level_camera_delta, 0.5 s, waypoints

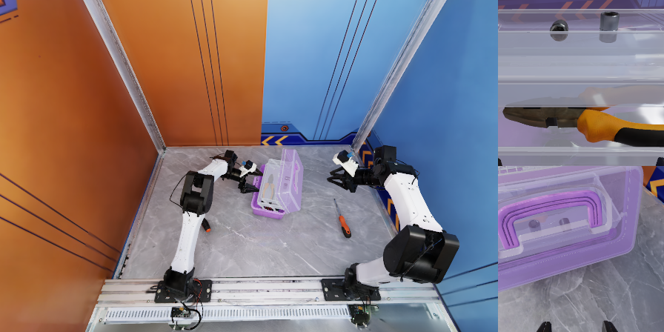R 322 634 489, -67 58 46, 54 -5 84, 32. L 44 786 575, 95 22 -22, -22 0 -97, 93. Camera 873, 0 76 65, 100 1 0

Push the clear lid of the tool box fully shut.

R489496490498495506501 L502519499502500508501
